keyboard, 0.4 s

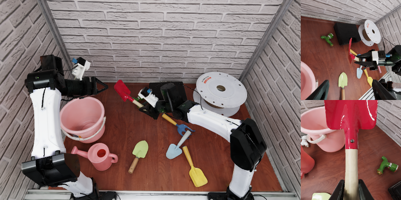R -27 670 493, -82 49 31, 36 1 93, 20. L -197 512 470, 63 58 51, 76 -58 -28, 67. Camera 885, 1 78 63, 100 -2 0

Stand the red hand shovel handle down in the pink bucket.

R> x20 L> x1
